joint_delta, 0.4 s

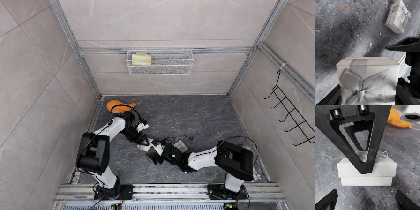R joints 65 102 38 37 9 4, 214 95 87, 51 73 -46, 82 -57 1, 90. L joints -11 95 61 -59 37 21, 248 154 101, -17 -58 -79, -45 -67 59, 73. Camera -122 67 901, 64 0 -76, 0 -100 0

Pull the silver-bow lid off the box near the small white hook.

R492542533533490492499 L500500500500499500497
